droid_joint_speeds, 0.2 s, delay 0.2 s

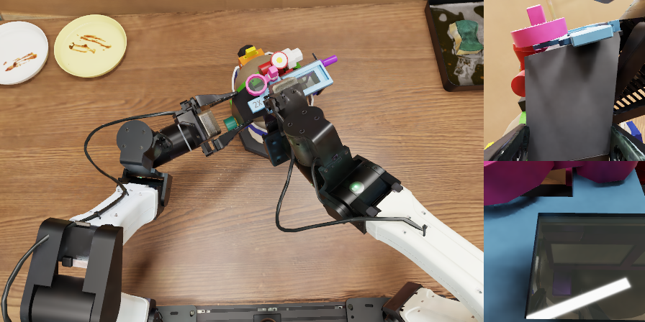R joints 39 78 58 -14 12 8, 349 -14 232, 77 36 -52, 43 -90 1, 23. L joints -9 94 36 66 56 12, 356 46 242, 40 -91 9, -85 -41 -32, 52. Camera 36 34 888, 33 1 -94, -3 -100 -3

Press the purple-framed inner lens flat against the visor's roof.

[0.02, -0.10, -0.01, -0.09, 0.01, 0.01, 0.77, 0.00, 0.00, 0.00, 0.00, 0.00, 0.00, 0.50]
